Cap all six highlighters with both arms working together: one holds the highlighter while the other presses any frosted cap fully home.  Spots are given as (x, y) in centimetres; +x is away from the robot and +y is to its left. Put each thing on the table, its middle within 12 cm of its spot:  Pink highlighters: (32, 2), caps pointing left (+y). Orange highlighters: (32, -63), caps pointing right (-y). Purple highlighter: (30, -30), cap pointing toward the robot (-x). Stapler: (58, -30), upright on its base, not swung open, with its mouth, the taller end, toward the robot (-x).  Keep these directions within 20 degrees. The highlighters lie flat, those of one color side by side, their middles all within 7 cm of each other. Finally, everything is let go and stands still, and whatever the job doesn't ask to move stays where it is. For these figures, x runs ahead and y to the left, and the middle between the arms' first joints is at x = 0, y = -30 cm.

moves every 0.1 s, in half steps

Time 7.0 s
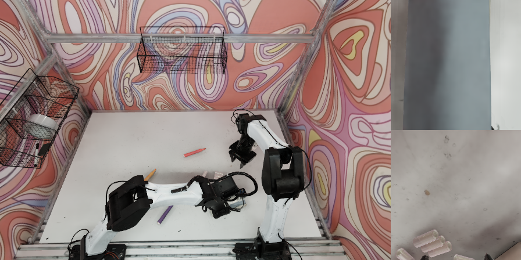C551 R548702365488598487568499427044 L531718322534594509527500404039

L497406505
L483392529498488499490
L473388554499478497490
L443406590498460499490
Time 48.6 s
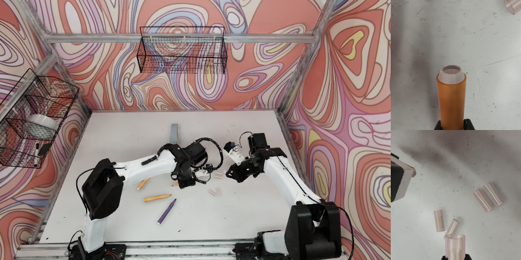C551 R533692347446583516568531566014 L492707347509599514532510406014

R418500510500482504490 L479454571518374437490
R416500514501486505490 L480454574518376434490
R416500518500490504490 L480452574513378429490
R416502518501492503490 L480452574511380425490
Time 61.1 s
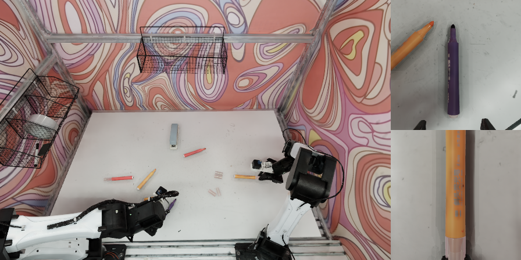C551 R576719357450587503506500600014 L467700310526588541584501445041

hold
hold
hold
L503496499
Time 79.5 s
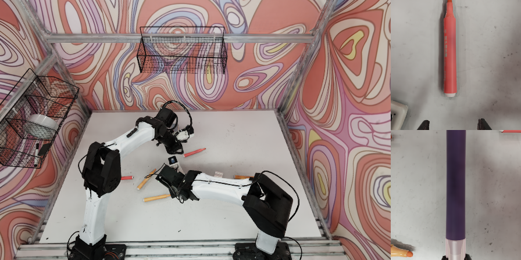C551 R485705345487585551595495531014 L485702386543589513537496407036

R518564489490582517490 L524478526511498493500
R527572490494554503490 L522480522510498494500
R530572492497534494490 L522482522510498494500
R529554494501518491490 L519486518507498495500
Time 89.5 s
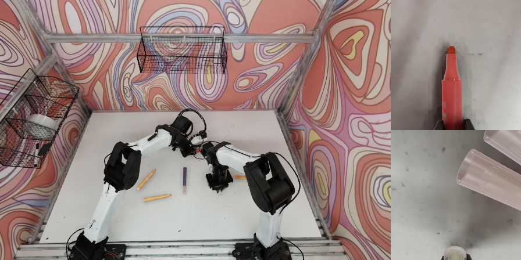C551 R528716341505598482597499526014 L500718392544588516538498408014

R470404529526536522490 L473400454494494494490
R455414541536558533490 L457388427492490491490
R440438551539580548490 L438394392487486483490
R429456563541592561490 L431412376484484479490
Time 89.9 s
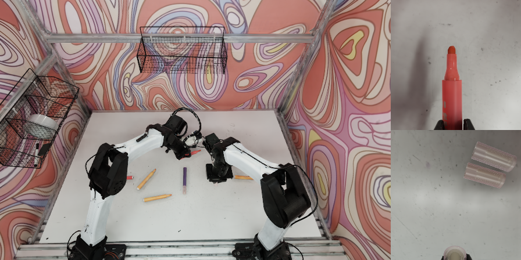C551 R523704345489599500599511501014 L493707379545589513542493410014

R420464574536598574490 L430436369479482476490
R411458589536598586490 L430446374479480476490
R403448599534596596490 L430448378480478475490
R400438604532592604490 L431446376478478474490
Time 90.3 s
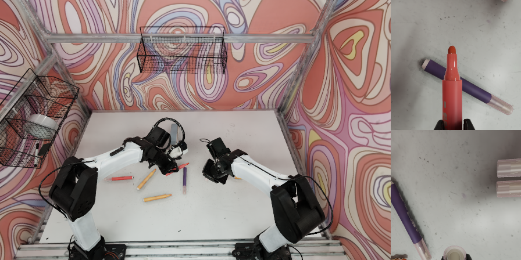C551 R513705352464590523581542460014 L480701357549587508550480416014

R401430591529576598490 L445450392480482475490
R399424578528560588490 L459456407481484477490
R405422549526538566490 L488470445484490484490
R408426523523522548490 L506484469485494489490
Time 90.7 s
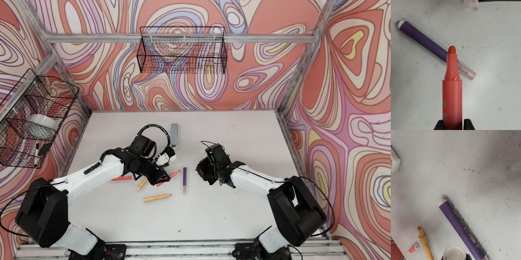C551 R502703359448575541550566443014 L474695345556583508555471422014

R430438513520512533490 L518492489489496491490
R450448510517510522490 L519494495490498494490
R472458516516508516490 L518494497494500494490
R483462518515506513490 L515488497497502494490
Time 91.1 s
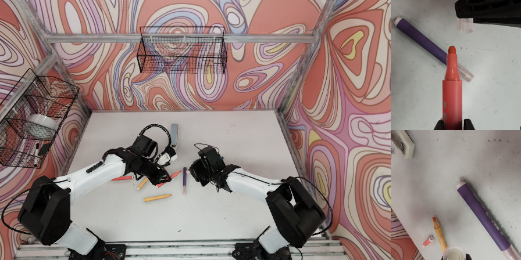C551 R496700357445571544543569443014 L475696345556583506557468424014

R486462520516504512490 L511486497497502494490
R487464518516502512490 L510486499500502493490
R485464517516502512490 L510486499500502493490
R487464515516502512490 L509486496499502495490
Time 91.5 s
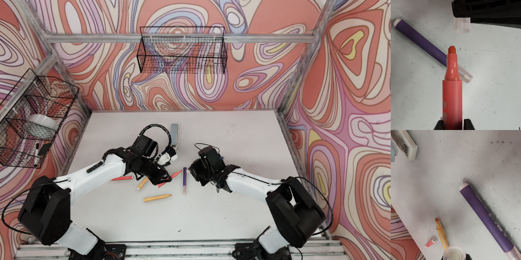C551 R495700358444570545542571443014 L475696345556582506556467424014

R488466514515502511490 L508488498499502495490
R489470512511500509490 L506490497
R492478509508500507490 L502494497
R495488504 L500498496
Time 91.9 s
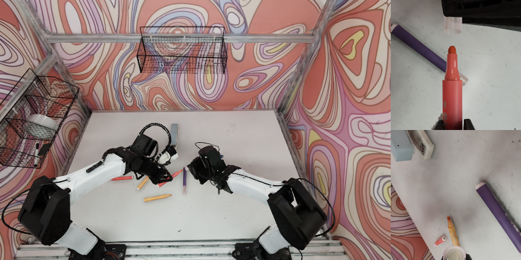C551 R494696360442565549539575447014 L476695345558581505555465424014

R497494501
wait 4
L498502499
L498506499
L500506500
R498502499 L500506500
L500506500
L500506500
L498506499
L498506499
L498506499
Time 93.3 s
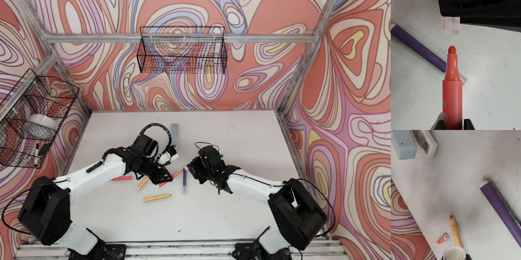C551 R494696360441564549538576447014 L476695345558581505555465424014

L498506499
L498506499
L498504499
hold
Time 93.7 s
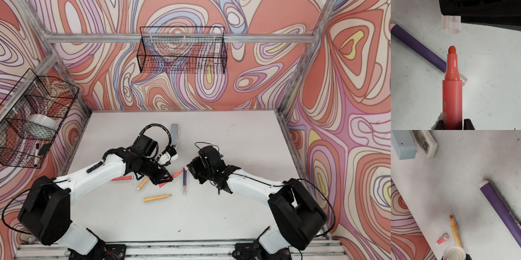C551 R494696360441564549538576447014 L476695345558581505555465424014

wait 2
R498500499
R497500498
R493500496
R491500495
R491500495
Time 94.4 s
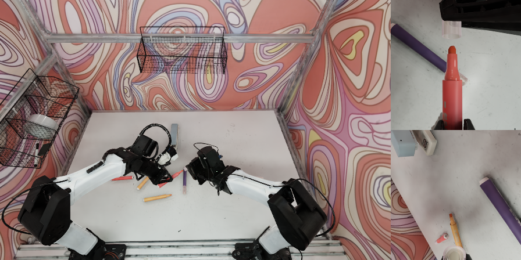C551 R493696359441564549539576447014 L476695345558581505555465424014

R491500495
R495500497
hold
hold
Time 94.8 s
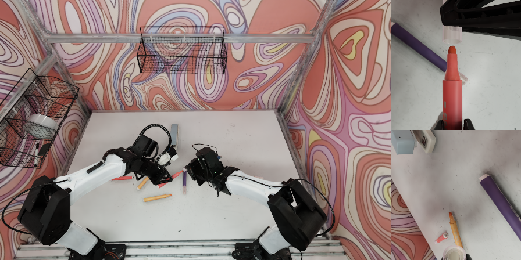C551 R492696358442564549539576447014 L476695344558581505555465424014

hold
R494500499500500500506 L499500502500500500506
R488500493
R479500488
R474500485
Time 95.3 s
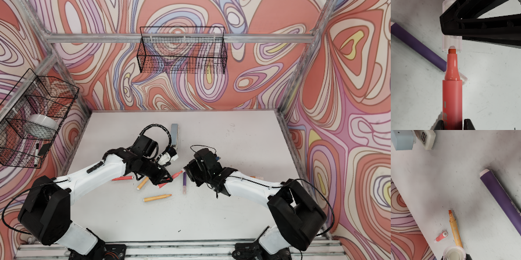C551 R490696357442565549539576448015 L476695344558581505555465424015

R471500483
R470500485
R459494474496492507500 L516482521511502493500
R448490463492480514500 L531464539522502483500
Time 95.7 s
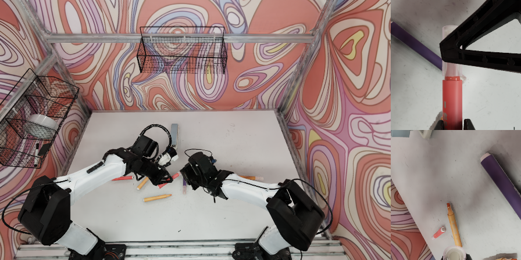C551 R487696354442565550540575448015 L476695344558581504555465424015

R434484446489468519500 L547442558534504473500
R417476424486456524500 L565420575543504465500
R412474417485454526500 L569412580547506463500
R410474413484450528500 L571406585551504460500
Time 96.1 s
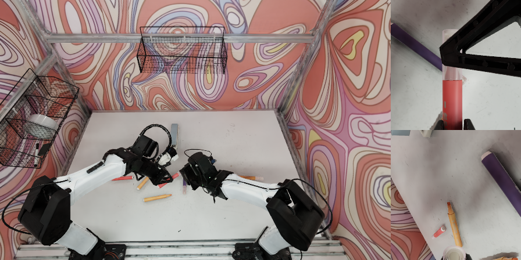C551 R486696353442565549540575448015 L477695344558581505555465424015

R428480433487462522500 L555428569540504468500
R445486454490474517500 L541448554529502478500
R468492479494486510500 L521472531516500488500
R492498502498500503500 L502496508504500498500
R503502511500506500500 L494506499496498502500
R514504520502512497500 L485514487492498507500
R512504519501510498500 L487514486492498507500
R511504518501510498500 L487512486492498507500
R509504517501510498500 L487512486492500507500
R510504515501508498500 L487512486492498507500
R509504517501508498500 L487512486492498507500
R509504517501508498500 L489512487492500507500
R508504514501508498500 L488512489492498507500
R508502514502508497500 L489512487493500505500
R510500515502508497500 L491510488493500505500
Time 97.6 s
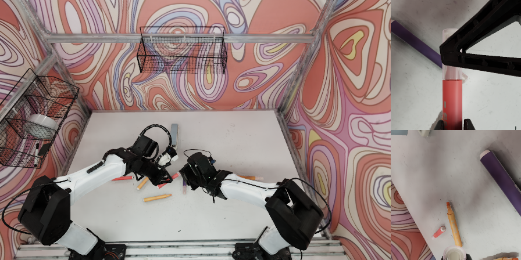C551 R486696353442565549540575447015 L476696344557582505555466424015

R511500513504506498500 L493508489494500503500
R511500513504506498500 L493508489494500503500
R512498511504506498500 L496506491495500501500
R512498511504506498500 L496506491495500501500
R512498511504506498500 L496506491
R510498510504506498500 L496506491
R502496504502502501490 L503500499498500499490
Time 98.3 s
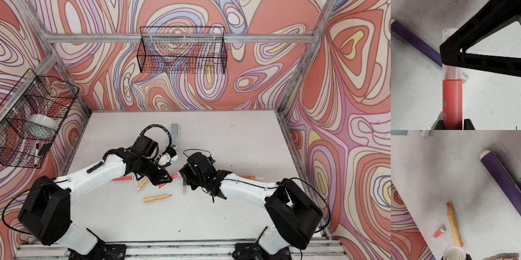C551 R486696354442565549540575447014 L476696344557582505555466424014

R493496496501498503490 L509494505503500495490
R495496497501498503517 L509494505
R495496497501498503517 L509494505
R495496497501498503513 L509494505
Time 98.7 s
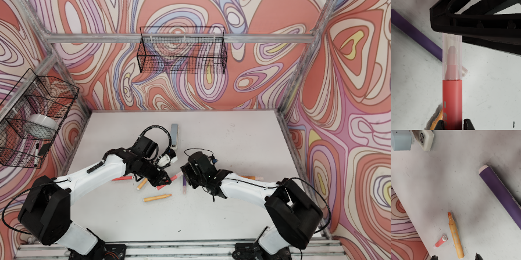C551 R488697356447566554538575446030 L475697342556583502556464426014

R477494480497486505500 L514488515508502493490
R473494475496484507500 L516488516509502492490
R471492474496482507500 L515486518509502492490
R480484470496484507500 L515488518509502492490
R492476465496484507500 L515488518509502492490
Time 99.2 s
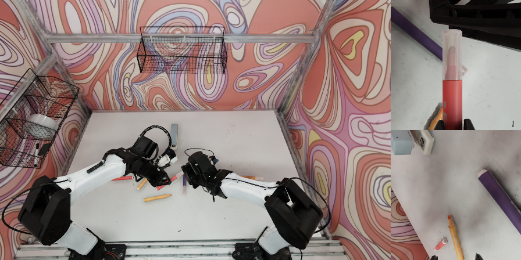C551 R489697356448566554538575446030 L475697342556583502556464426014

R517464459501476498500 L496496514501492503490
R540454451508468491500 L477504512492482514490
R559474451513442473500 L449510521477458528490
R577512450515422453500 L426510531466438538490
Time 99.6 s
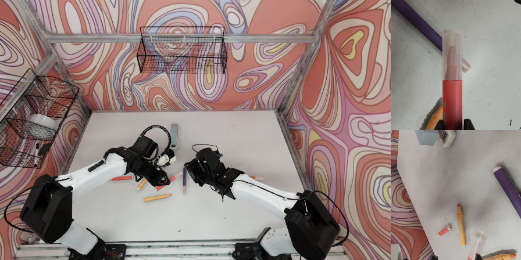C551 R494687355443563553547578459030 L472698343551586500565461434014

R587552458519406435500 L411506541462418545490
R583556460524394431500 L401506540462408550490
R576538468533384436500 L395508534463400552490
R571524477536378442500 L391510532465396556490
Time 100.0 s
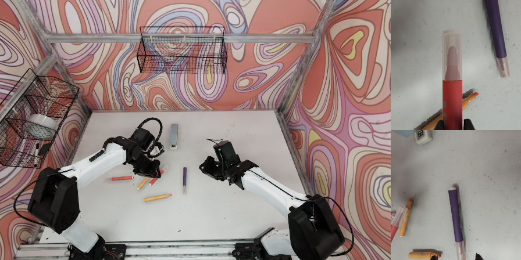C551 R511692356448575541581558495030 L461699350533594501591468475014

R569524480537372445500 L389508533471392557490
R569528477535370448500 L389508533478388559490
R568528475532366454495 L385506530485386558490
R566524474531364458495 L385504530491386559490
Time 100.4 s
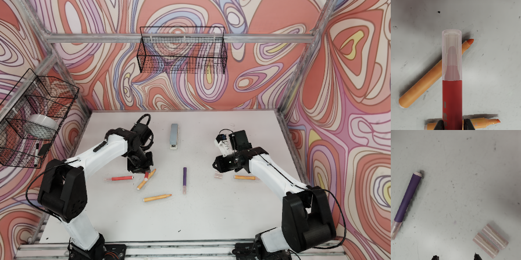C551 R525695361453583531582528549027 L448701355510600500596491527014

R560522484534366465500 L383502529498384559490
R555518493537368468500 L383500529504384560490
R533530487528388479500 L382500528512386563490
R512540479519408488500 L382498528518386564490
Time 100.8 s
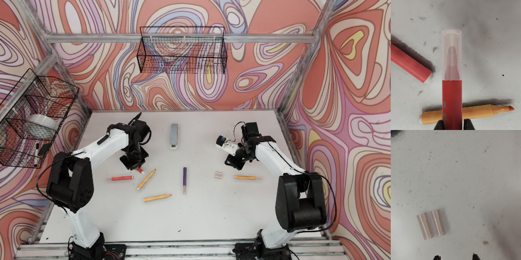C551 R537698367458588524548499588026 L435704361487599499567509573014

R489544463503438499500 L384496532526388563490
R477540459493460505500 L386494533534388561490
R476526458488476509500 L398504533535398555490
R476518458484486512500 L408514527536408549490
